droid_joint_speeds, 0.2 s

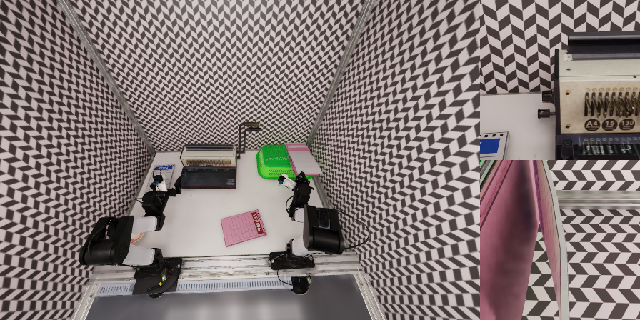R joints -13 83 18 63 9 -90, 368 -420 171, 92 -39 -6, 6 -1 100, 2. L joints 0 83 16 65 6 0, 380 291 165, 99 -9 -5, -9 -100 0, 90. Camera -126 -61 883, 65 -3 -76, -5 -100 0

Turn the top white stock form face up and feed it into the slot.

[0.00, -0.01, 0.00, -0.02, -0.02, 0.02, 1.00, 0.00, 0.00, 0.00, 0.00, 0.00, 0.00, 0.00]
